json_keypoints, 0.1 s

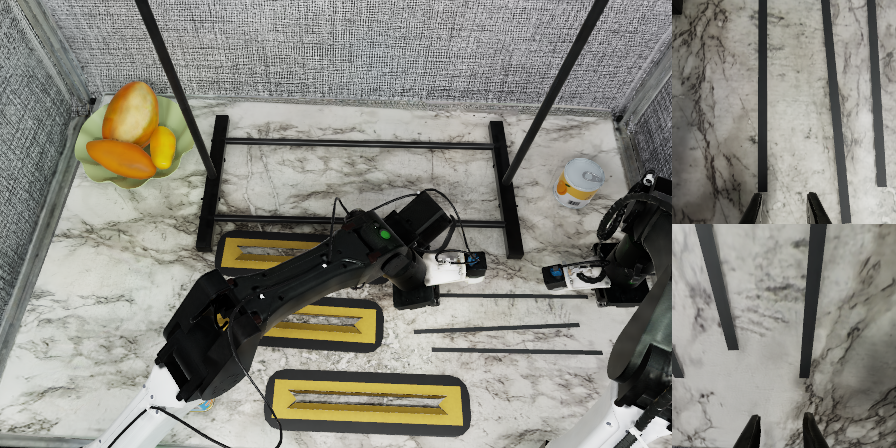R 310 -474 50, -2 -7 -100, 100 -1 -2, 25. L 311 -191 50, -1 -51 -86, -100 1 1, 24. Camera -42 -30 893, 50 0 -87, 1 -100 0
{"right": {"points": [312.2, -465.6, 170.1, 288.0, -473.6, 50.8, 332.5, -473.9, 50.1]}, "left": {"points": [312.4, -129.4, 152.6, 289.2, -190.8, 49.8, 333.3, -191.2, 49.5]}}

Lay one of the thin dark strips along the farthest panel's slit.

{"right": {"points": [325.5, -463.5, 158.0, 301.9, -471.6, 38.5, 346.2, -472.0, 38.0]}, "left": {"points": [325.0, -127.9, 144.0, 302.4, -189.7, 41.2, 346.2, -189.8, 41.0]}}
